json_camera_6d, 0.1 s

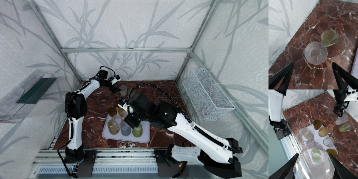R -29 145 519, -54 25 81, 51 -66 55, 73. L -158 -28 891, 63 17 76, 44 72 -53, 95. Camera 799, 0 -64 -77
{"right": {"position": [-0.029, 0.145, 0.519], "rotation": [-0.672, -0.705, -0.228, 0.511, -0.664, 0.546], "gripper": 0.073}, "left": {"position": [-0.158, -0.028, 0.891], "rotation": [0.643, -0.667, -0.376, 0.442, 0.724, -0.530], "gripper": 0.095}}

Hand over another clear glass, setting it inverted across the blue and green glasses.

{"right": {"position": [-0.023, 0.152, 0.524], "rotation": [-0.691, -0.699, -0.183, 0.522, -0.658, 0.543], "gripper": 0.057}, "left": {"position": [-0.160, -0.018, 0.891], "rotation": [0.645, -0.690, -0.329, 0.449, 0.690, -0.568], "gripper": 0.095}}
